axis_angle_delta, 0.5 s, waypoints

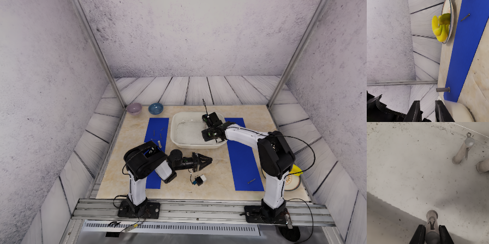R 409 -43 87, 49 23 -84, 40 -92 -1, 13. L 216 -42 125, 16 -99 -4, -1 4 -100, 16. Camera -157 50 862, 65 6 -76, 4 -100 -4

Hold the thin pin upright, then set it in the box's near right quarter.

right position: 1.0 -0.1 -0.6; rotation: -0.22 0.34 -0.92 7.6; gripper: 0.0
left position: -0.1 -0.1 -0.1; rotation: 0.68 0.57 0.45 0.3; gripper: 1.4
